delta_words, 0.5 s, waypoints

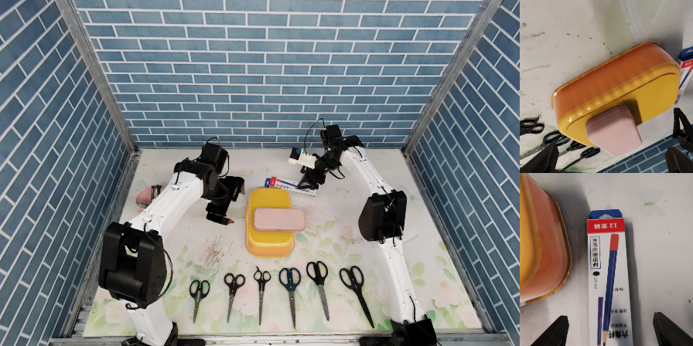R 169 820 659, -54 83 13, 26 2 97, 67. L -59 736 481, 41 89 20, 33 -35 88, 87. Camera 887, 1 77 64, 100 -2 0

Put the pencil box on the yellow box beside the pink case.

R left 15 down 29 away 3 tipaway 2 ccw 1 tipleft 6 close 1 L open 1
